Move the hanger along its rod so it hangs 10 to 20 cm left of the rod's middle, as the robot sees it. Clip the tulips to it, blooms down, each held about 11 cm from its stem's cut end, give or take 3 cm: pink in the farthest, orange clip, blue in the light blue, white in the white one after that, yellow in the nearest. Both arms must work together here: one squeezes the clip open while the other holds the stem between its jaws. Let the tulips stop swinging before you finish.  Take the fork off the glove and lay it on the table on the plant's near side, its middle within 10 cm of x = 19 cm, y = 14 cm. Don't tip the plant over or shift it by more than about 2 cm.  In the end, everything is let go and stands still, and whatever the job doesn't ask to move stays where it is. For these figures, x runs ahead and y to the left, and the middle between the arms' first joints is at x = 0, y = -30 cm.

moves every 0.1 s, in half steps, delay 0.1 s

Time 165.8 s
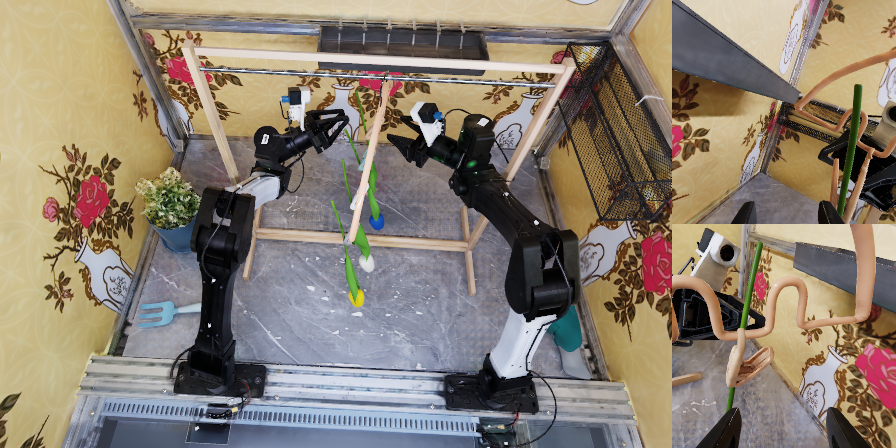C558 R535665417422509562560480578053 L505662427588469537525464410038

R526476410481520485500 L482412471482482477500
R520494439485514489500 L489440483485488483500
R518500441484506493500 L485448487483488483500
R520500437482502495500 L481448485481486483500
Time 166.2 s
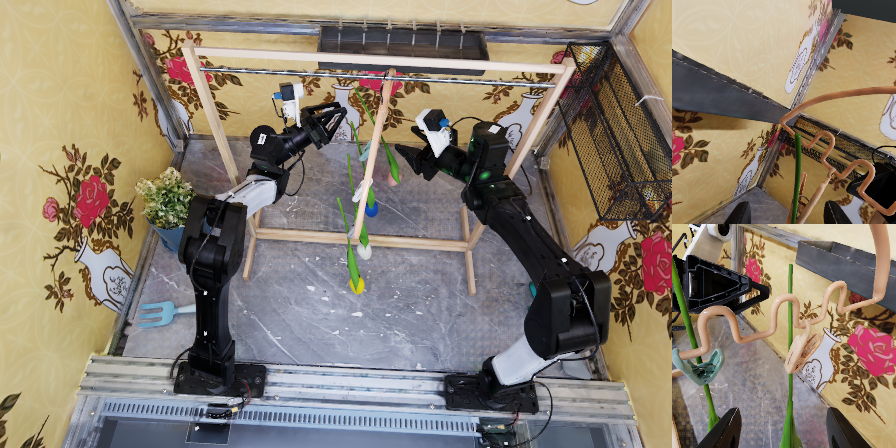C558 R538660404429517569566481573053 L503655424582466546529455416043

R525490420482498495500 L478440477479482481500
R520478431488498499500 L482432475489486483500
R523470428490494501500 L482426473491486483500
R529480428484492505500 L480434475487484483500
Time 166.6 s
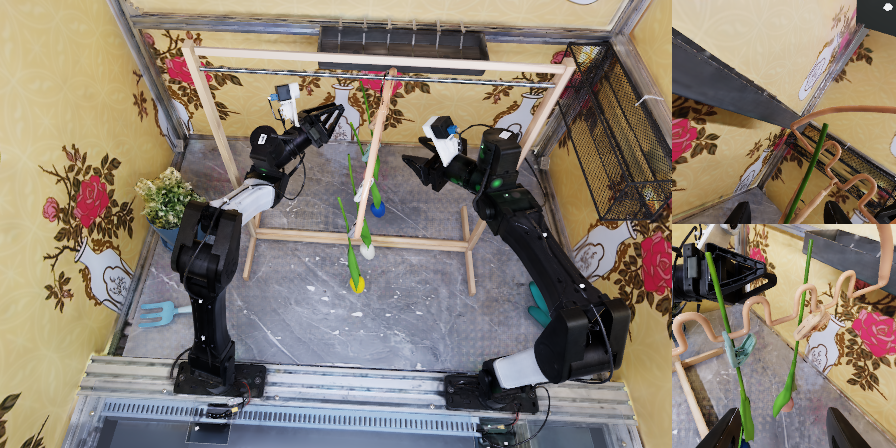C558 R541657395431523569567484573053 L501653424576468556533444424043

R537484419480488505500 L478440473481482481500
R524486430484488505500 L482442475487486483500
R521480426485486509500 L480438473489484483500
R523476422483484511500 L480440471487482483500
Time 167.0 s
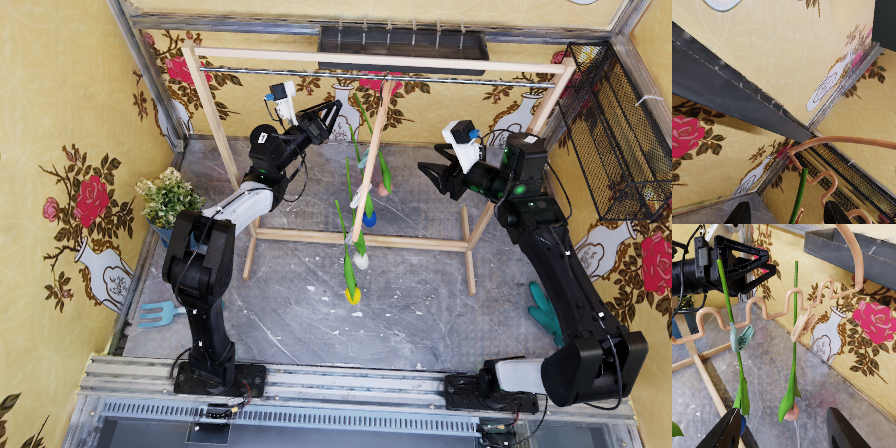C558 R547653385429526566566490574053 L499649422569471566536435433043

R535470414481484515500 L478442467483480481500
R521470426487486513500 L482440467489484483500
R503474446493486510500 L479434459485480481500
R490480467497486508500 L477438453479474479500
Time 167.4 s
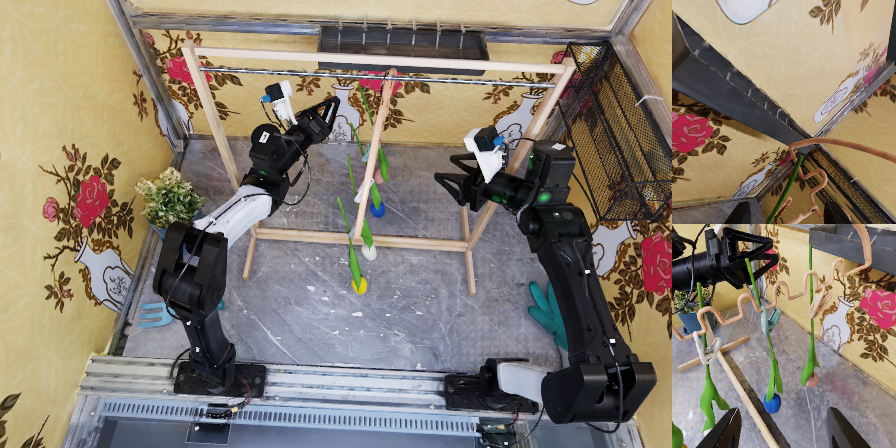C558 R554651377428527563565498576053 L498646419562474574538428443043

R489484481496490506500 L478438437471468480500
R491484485498492504500 L477432427471464478500
R491482487500492504500 L473440420467460482500
R493480488500492504500 L471454416465456486500
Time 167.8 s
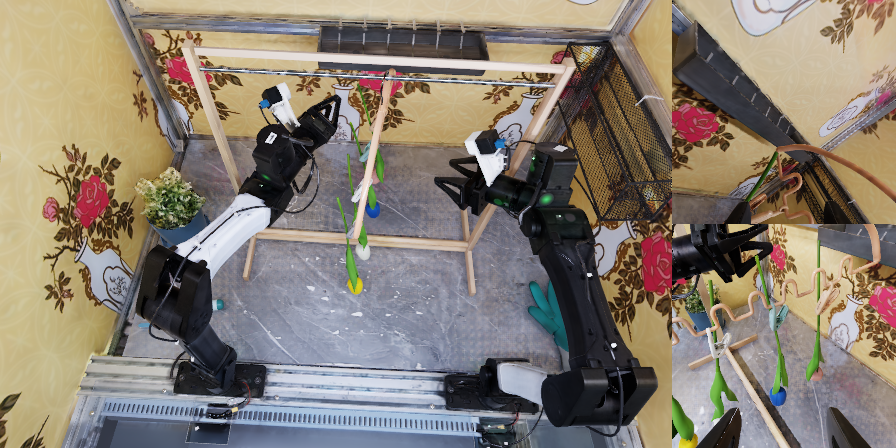C558 R553652375426528561564500577053 L499639410550482584540418459043

R493482490502494504500 L470466442473464492500
R496490494 L470460440480466495500
L470454432482468499500
L471448420482468501500
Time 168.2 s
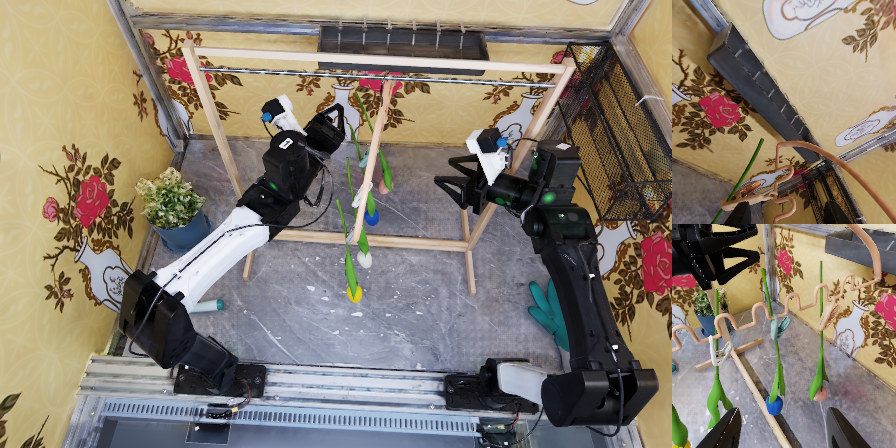C558 R552649374423526559561501579053 L499638401537497593546414479043

L478434403488474505500
L474432403491476511500
L472442406491476517500
L478452407492480525500
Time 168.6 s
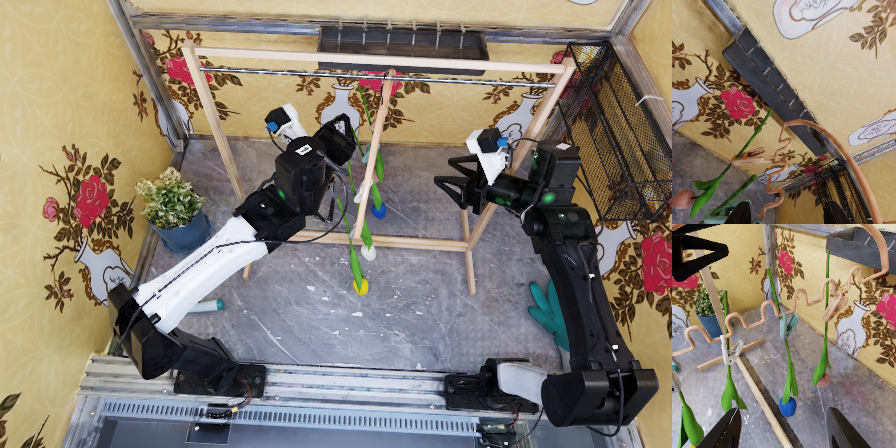C558 R552649374423526559561501579053 L502632387528506596554416490043

L480462407492484533500
L477470423496488530500
L479478427498490536500
L487486427499494542500
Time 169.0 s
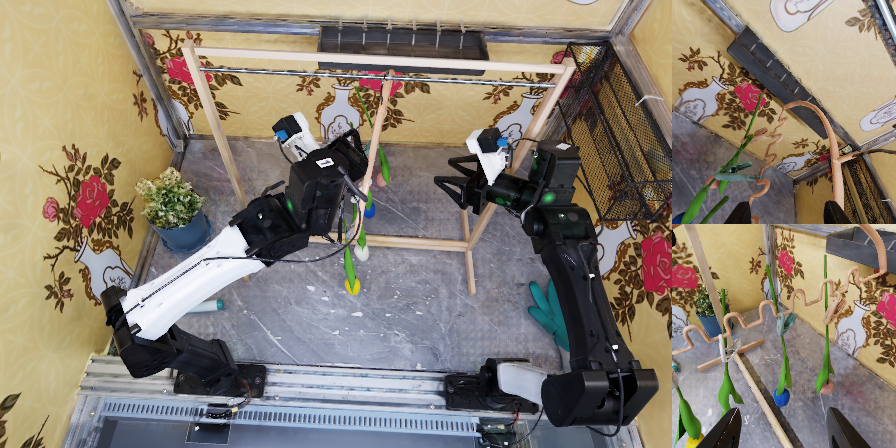C558 R552649374423526559561501579053 L504628373524514596566425494043

L495488424499498546500
L499492430501500550500
L498504442501498554500
L499510446503500554500
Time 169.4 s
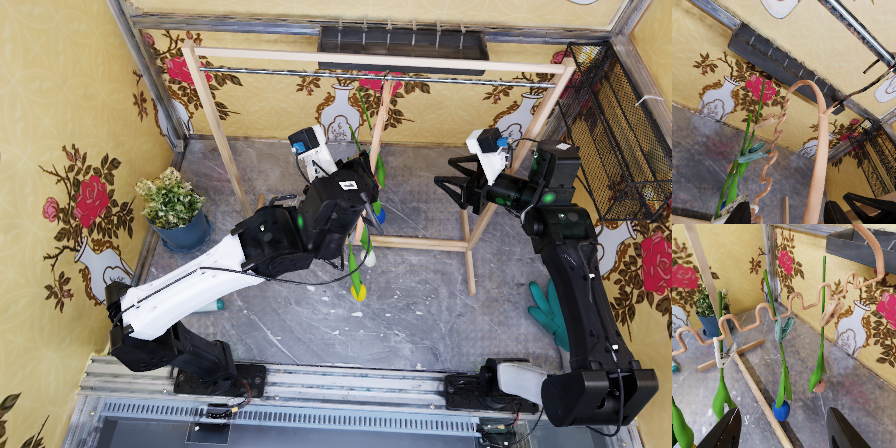C558 R552649374423526559561501579053 L508628361523520595581442492043

L497510450505500554500
L493508454505502552500
L486498471506498536500
L484496477508498532500
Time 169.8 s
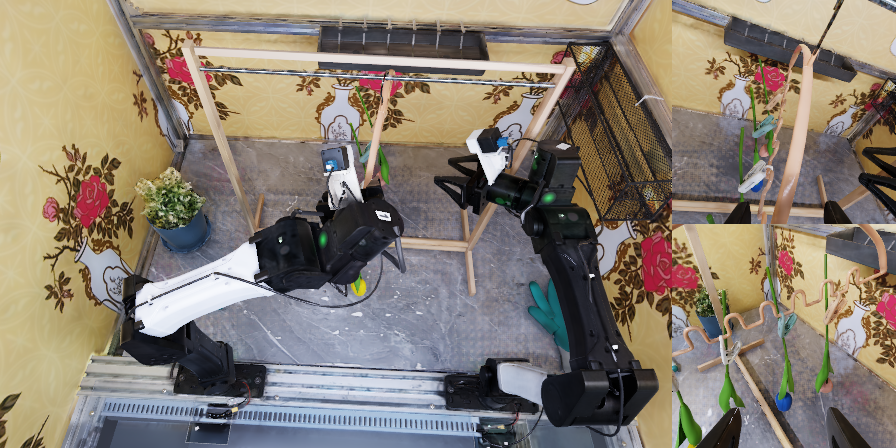C558 R552649374423526559561501579053 L512632353521526594594467488043

L485496479508498530500
L490492477508500528500
L489488483507500518500
L485488487507498516500
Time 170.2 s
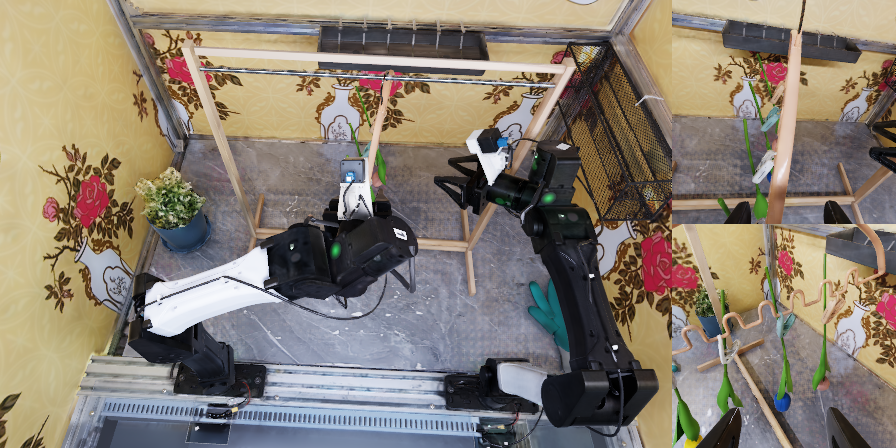C558 R552649374423526559561501579053 L513635349519528594598485485043

L485486487507498512500
L489488485507498514500
L491488485507500514500
L491488487507500514500
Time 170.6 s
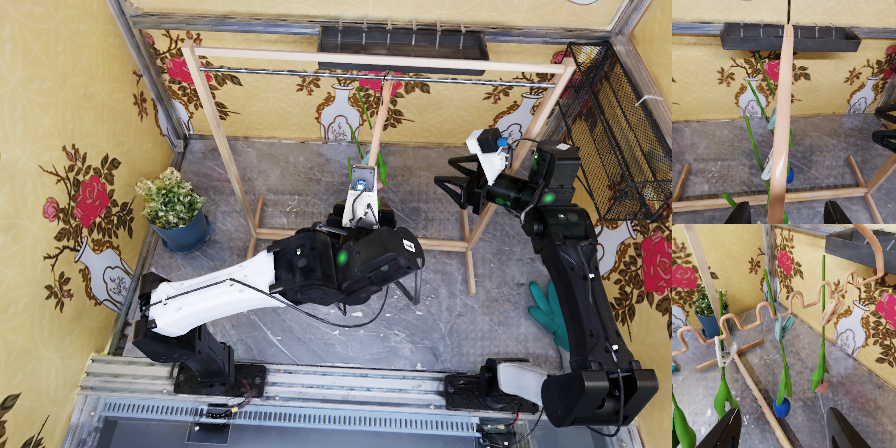C558 R552649374423526559561501579053 L514636347518528594598494483043

L487484489507498510500
L486480493506498504500
L484478497506496500500
L484478499506496498500
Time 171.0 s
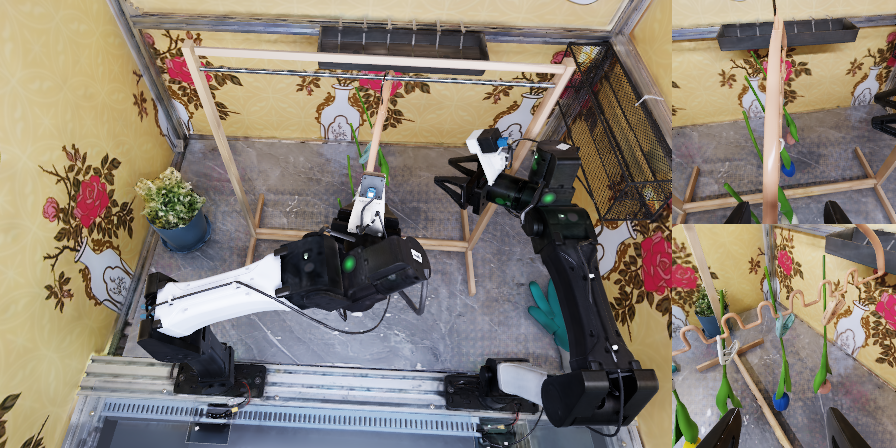C558 R552649374423526559561501579053 L515637345517529594598500482043

L484478499506496496500
L486478499506496496500
L488480499504496496500
L490482499502498496500
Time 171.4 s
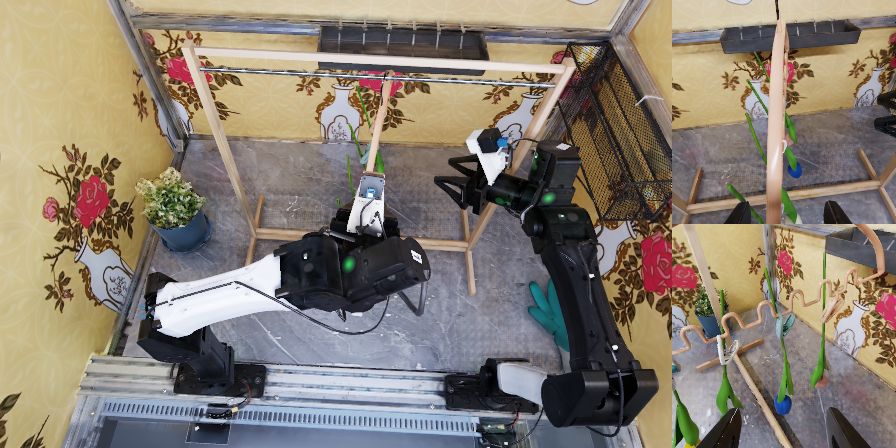C558 R552649374423526559561501579053 L514636345516528595598501483043

L492490501
hold
hold
hold
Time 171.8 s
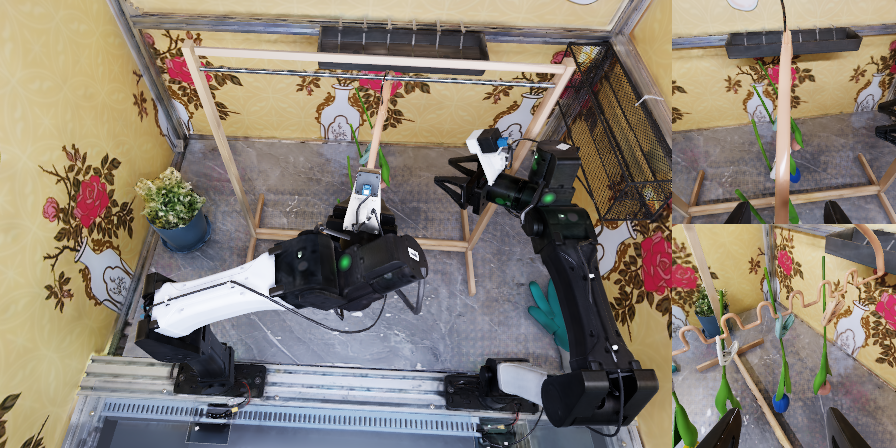C558 R552649374423526559561501579053 L513634345516526595599500483043

hold
hold
hold
hold
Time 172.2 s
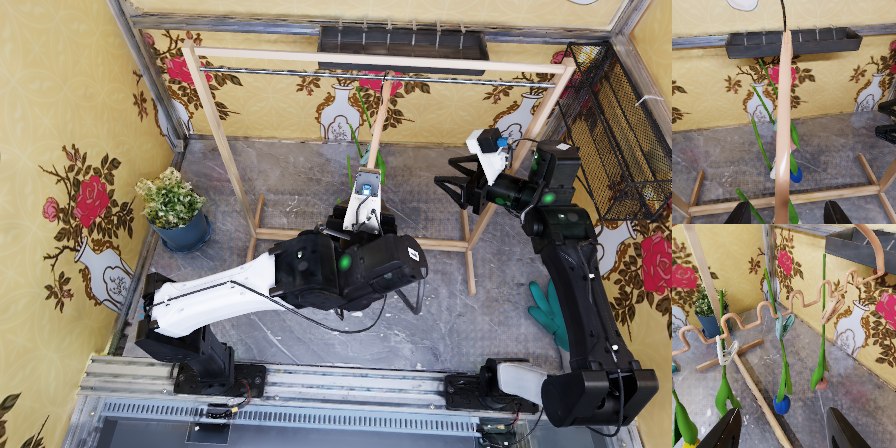C558 R552649374423526559561501579053 L513634345516526595599500483043

hold
hold
hold
hold
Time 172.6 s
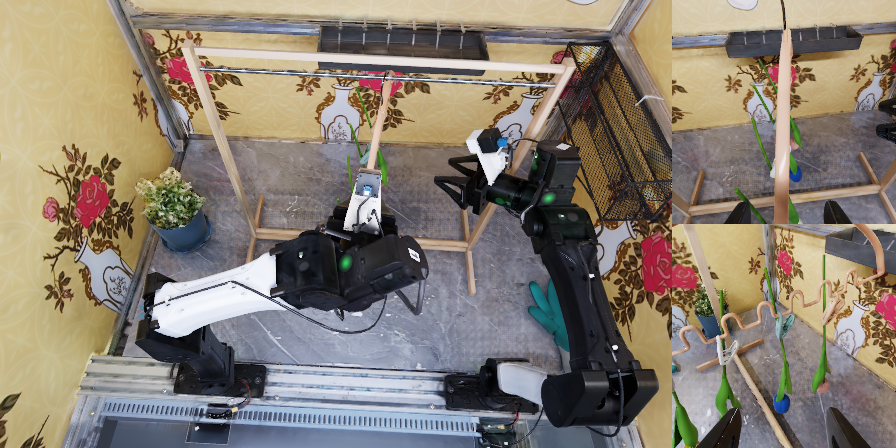C558 R552649374423526559561501579053 L513634345516527595599500483043

hold
hold
hold
hold
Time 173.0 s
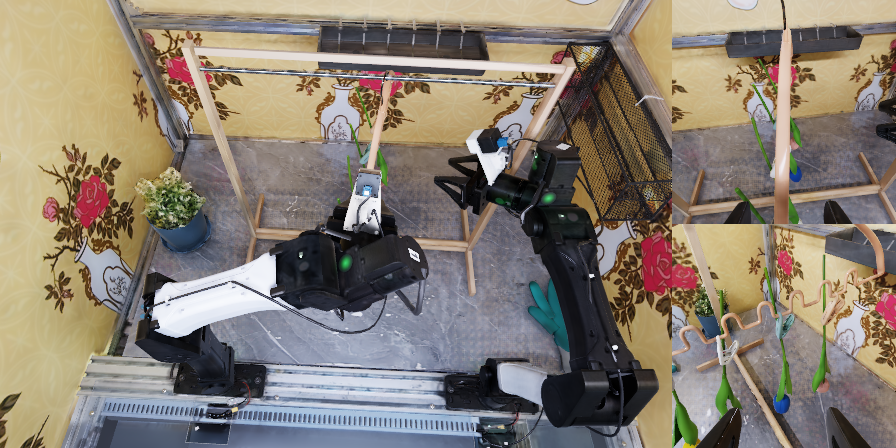C558 R552649374423526559561501579053 L513634345516527595599500483043

hold
hold
hold
hold
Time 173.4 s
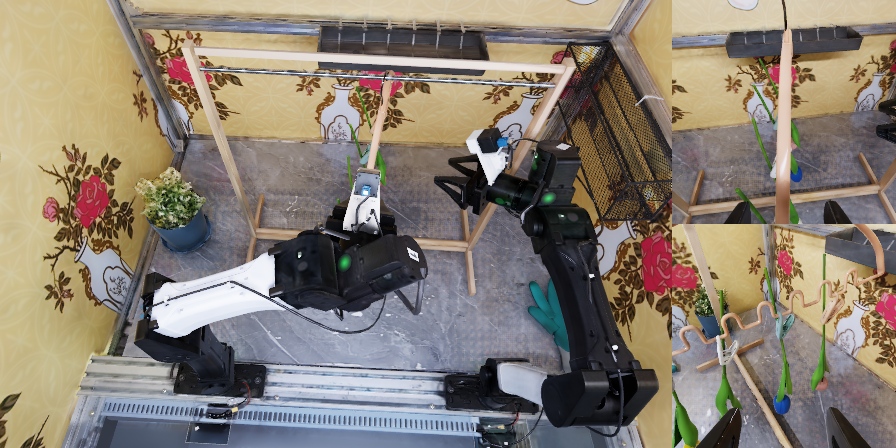C558 R552649374423526559561501579053 L512634345516527595599500483043

hold
hold
hold
hold
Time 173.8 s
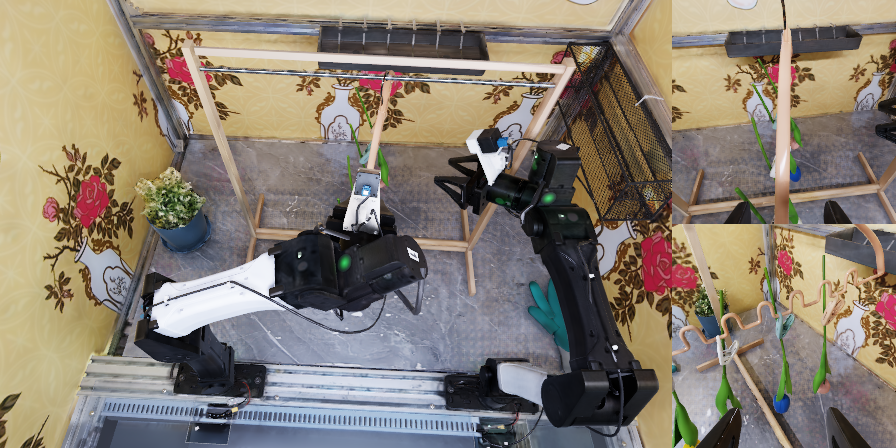C558 R552649374423526559561501579053 L513634345516527595599500483043

hold
hold
hold
hold
